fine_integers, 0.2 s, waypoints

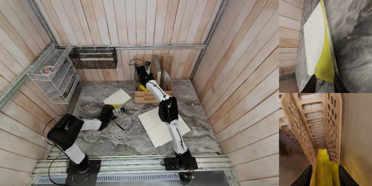R 624 -131 202, 84 -26 -48, -31 -95 -3, 48. L 392 158 45, 82 -7 -56, -56 -31 -77, 34. Camera -133 -50 879, 64 -1 -77, -3 -100 -1
62356,-13092,20158,25468,-4297,15257,4750,39167,15832,4504,-19219,14551,-10806,3386

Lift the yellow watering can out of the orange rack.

63642,-13087,19718,25468,-4271,15492,4828,36661,15545,7543,-19040,14477,-11162,3473
